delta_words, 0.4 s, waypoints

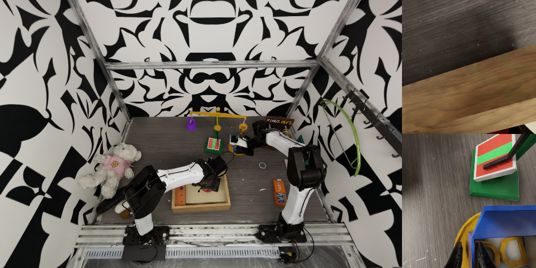R 209 819 533, -57 80 17, 13 -12 99, 15. L 29 842 341, 6 98 19, 96 0 -26, 78. Camera 903, 0 78 62, 100 0 0

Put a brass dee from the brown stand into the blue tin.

R right 18 up 50 near 20 cw 4 tipright 1 open 5 L left 6 up 63 near 2 tipaway 1 cw 3 tipright 1
